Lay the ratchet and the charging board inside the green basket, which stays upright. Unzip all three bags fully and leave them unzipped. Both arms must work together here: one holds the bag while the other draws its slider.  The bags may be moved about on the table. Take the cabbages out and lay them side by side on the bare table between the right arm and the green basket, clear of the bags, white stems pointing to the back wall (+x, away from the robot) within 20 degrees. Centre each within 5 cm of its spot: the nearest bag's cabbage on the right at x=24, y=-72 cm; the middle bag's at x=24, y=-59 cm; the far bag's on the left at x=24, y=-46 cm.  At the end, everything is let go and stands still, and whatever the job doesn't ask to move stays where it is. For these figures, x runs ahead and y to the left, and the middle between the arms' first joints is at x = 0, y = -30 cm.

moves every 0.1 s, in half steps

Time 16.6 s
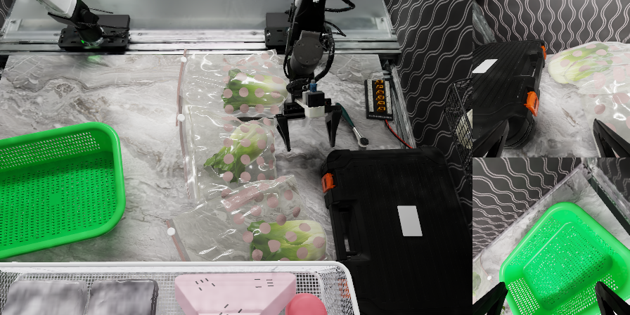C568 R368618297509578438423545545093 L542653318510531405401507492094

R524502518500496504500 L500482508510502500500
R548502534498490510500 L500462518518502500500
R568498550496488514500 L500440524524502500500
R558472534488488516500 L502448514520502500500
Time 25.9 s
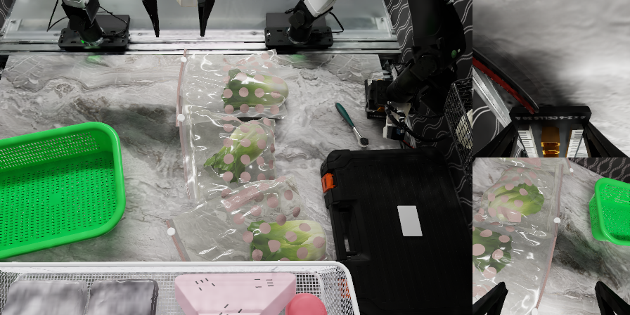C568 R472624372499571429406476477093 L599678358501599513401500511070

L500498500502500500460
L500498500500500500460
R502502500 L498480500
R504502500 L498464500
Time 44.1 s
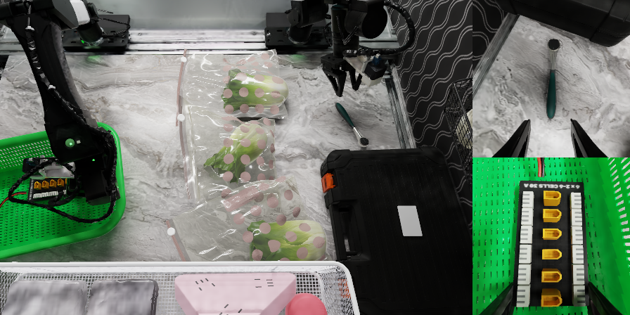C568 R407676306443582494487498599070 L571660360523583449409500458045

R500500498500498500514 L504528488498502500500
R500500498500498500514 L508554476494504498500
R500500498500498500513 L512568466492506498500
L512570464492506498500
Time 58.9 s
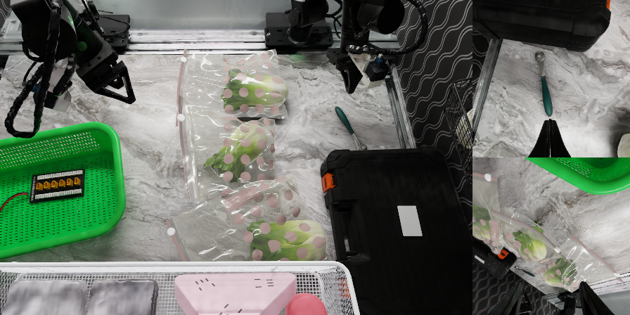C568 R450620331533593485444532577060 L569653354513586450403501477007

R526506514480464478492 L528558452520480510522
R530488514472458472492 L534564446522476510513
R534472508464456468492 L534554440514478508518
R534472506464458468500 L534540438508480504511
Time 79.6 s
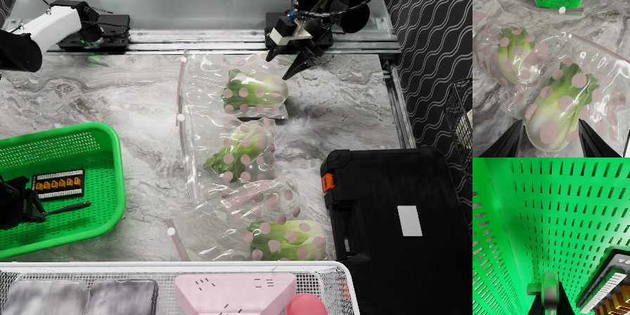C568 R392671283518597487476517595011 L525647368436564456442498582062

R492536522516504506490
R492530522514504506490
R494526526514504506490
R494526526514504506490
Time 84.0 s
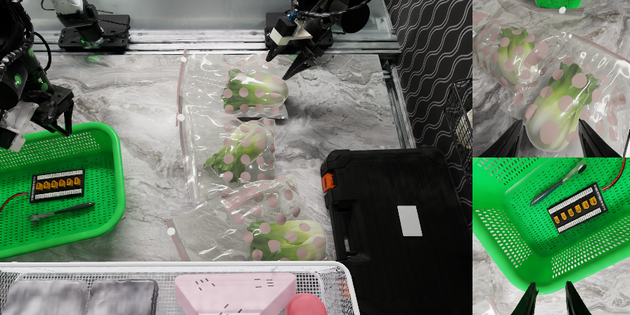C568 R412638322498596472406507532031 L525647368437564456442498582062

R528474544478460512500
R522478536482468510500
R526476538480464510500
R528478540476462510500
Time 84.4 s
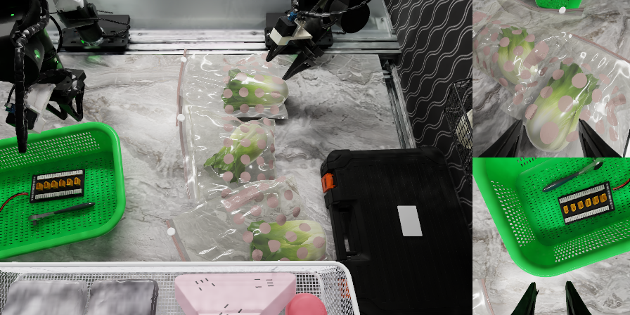C568 R417637330499595468401504514031 L525647368437564456442498582062

R534486558476454510500
R538480560474450508500
R536478550472450506500
R536482546472450506500
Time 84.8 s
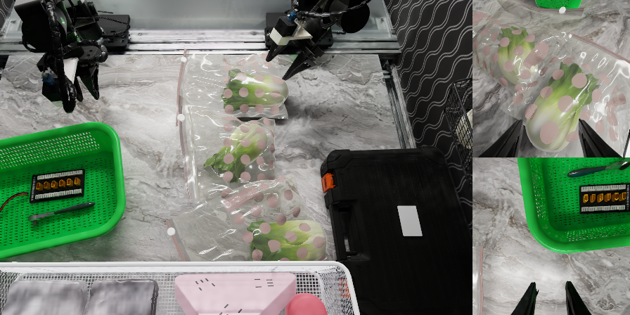C568 R424637342505592462401501489031 L525647368437564456442498582062

R536488546472448506500
R536488546472448504500
R536488544472448502500
R536486542472448500500
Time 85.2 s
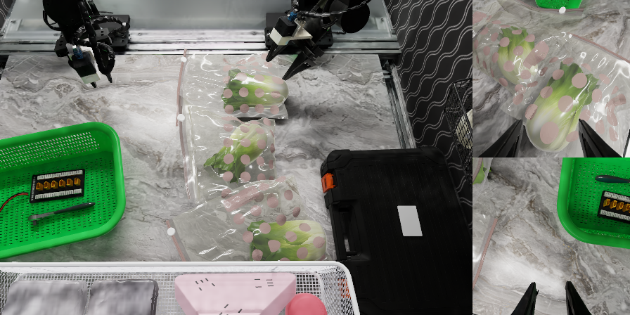C568 R428637351512590458406496466031 L525647368437564456442498582062

R538490542472448498500
R540492544472448496500
R540492544474448494500
R542490544474448494500
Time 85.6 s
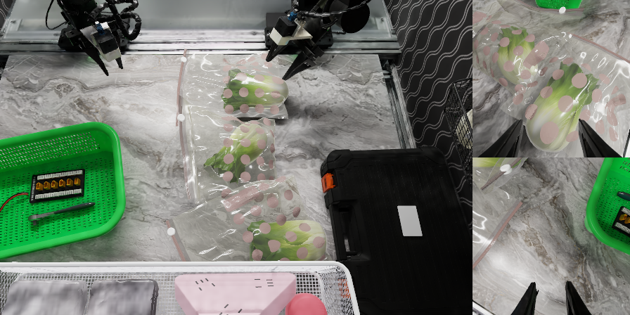C568 R433638361523586455420491441031 L525647368437564456442498582062

R544490544474448494500
R544492546474446494500
R544494546474448492500
R546494544474448490500
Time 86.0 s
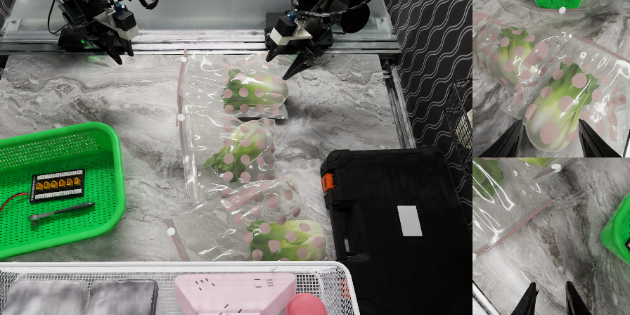C568 R439639370535582455438485423031 L525647368437564456442498582062

R548500546476448490500
R550504548478450488500
R552514552480450488500
R554520556480450486500
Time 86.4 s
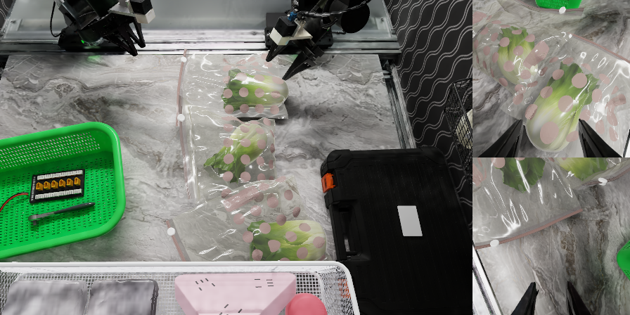C568 R444643379546580461460480411031 L525647368437564456442498582062

R554532552484454486500
R554538548486458484500
R550534540488464484500
R546528534490468484500
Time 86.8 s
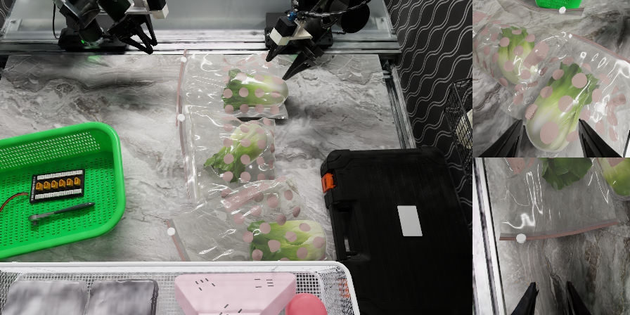C568 R449651388554579470480478405031 L525647368437564456442498582062

R540520526492476484500
R536516520494480484500
R532514516496484484500
R528508512496486484500
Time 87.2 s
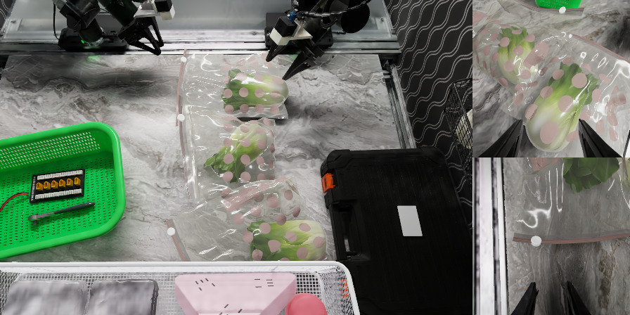C568 R451656392557578475488477403031 L525647368437564456442498582062

R526504512496488486500
R524502510496488486500
R524502510496488486500
R520504510496490488500
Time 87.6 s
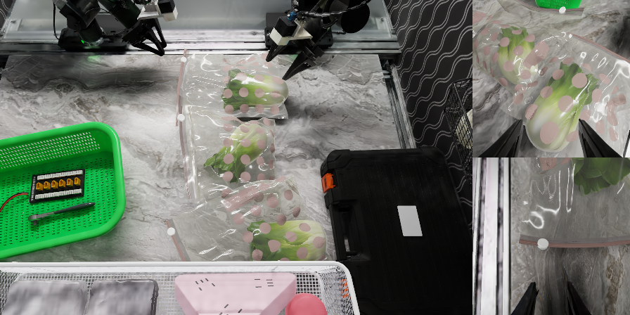C568 R453659393558578477492478403031 L525647368437564456442498582062

R520504510496490488500
R520500508496492488500
R516496504496494488500
R516490502496494486500
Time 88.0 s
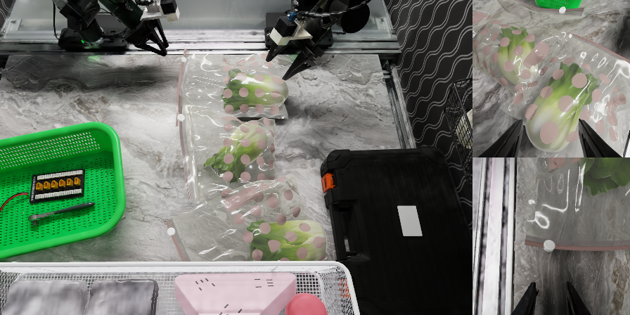C568 R454661395558578479495478403031 L525647368437564456442498582062

R514490500496496486500
R512490500496496488500
R512492500496496488500
R510492500498496490500
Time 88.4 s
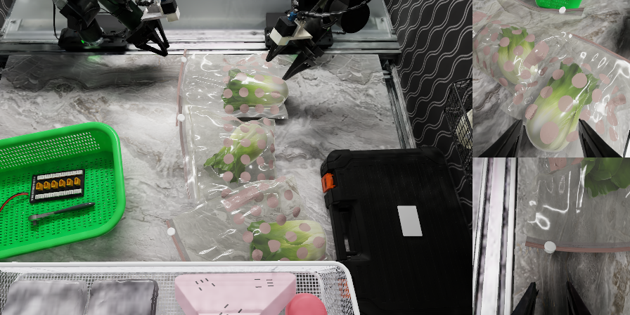C568 R454661395559578479495477403031 L525647368437564456442498582062

R510492500498498492500
R506492498
R502496498
hold
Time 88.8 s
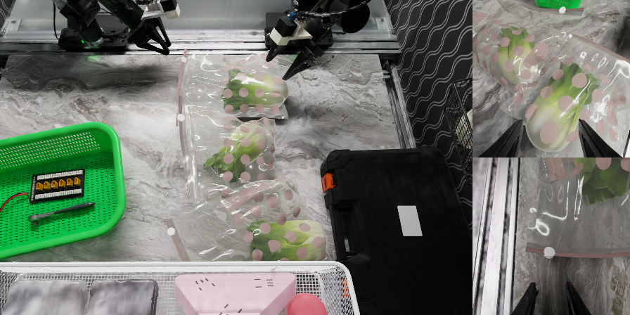C568 R456660395563575479496476403031 L525647368437564456442498582062

hold
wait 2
R516514496500500500500 L494520496
R530524492498500498500 L492538492
R538528490 L490548492
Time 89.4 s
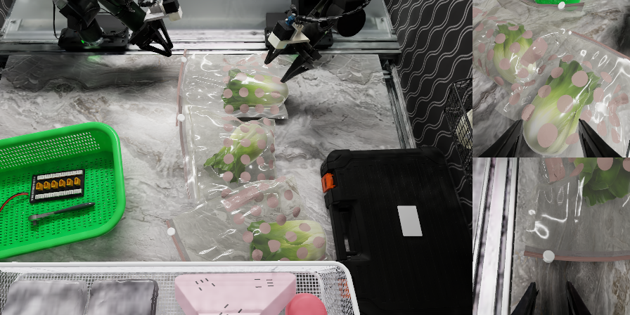C568 R457663395562575480496477403031 L524650368436564457443497582062

R540524490496502494500 L492542486
R538506490494502490500 L496526484
R532498488494504488500 L498520486496500498500
R524500488496504492500 L500516490498500498500
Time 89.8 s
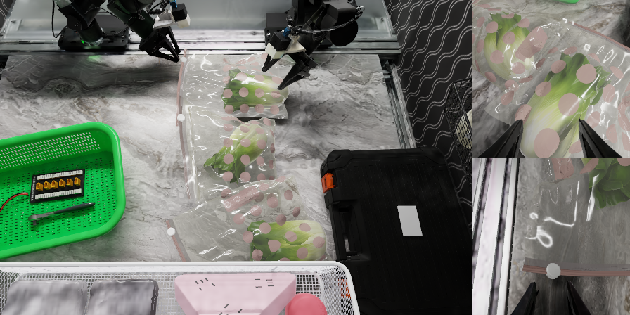C568 R461667394563575480498477403031 L524656367437565458443497582062

R516510490 L500518496502500498500
R512512492500504500500 L502518500504498498500
R510514494 L502518500
R510512494500504502500 L500520502506498496500
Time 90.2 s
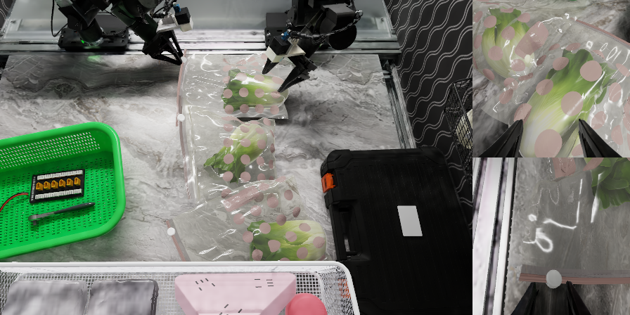C568 R463669394563575481498477403031 L524657367437565458442497581062

R508508494 L500520504506498496500
R506504494 L502520504506498496500
R506498494 L504520506506498496500
R506496496 L504520506506498496500
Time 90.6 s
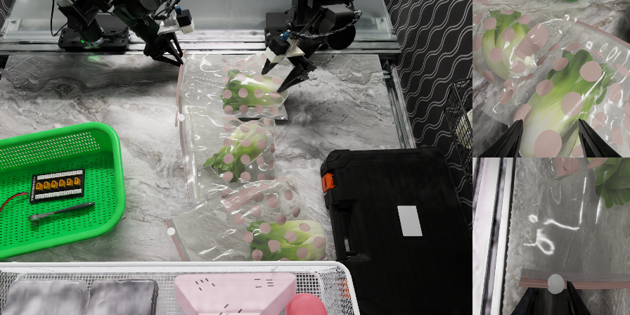C568 R463670394562576481498477403031 L523658367437565457442497582062

R504498496 L504518506506498496500
R504498496 L504520506506498496500
R504498496 L504518508508498496500
R504496496 L504516508506500496500
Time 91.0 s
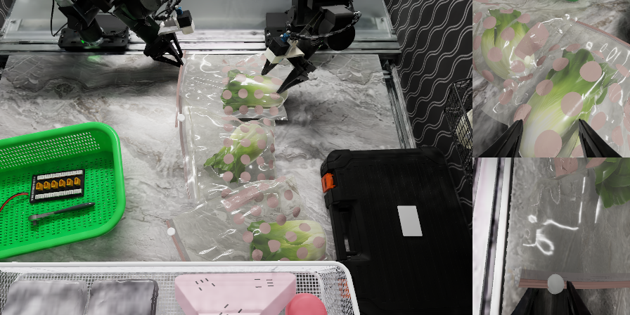C568 R463671394562576480497477403031 L523658366437565457442497582062

R504496496 L504514508506500496500
R504494498 L504512508506500496500
R504494498 L504512508506498496500
R504494498 L504512508506498496500
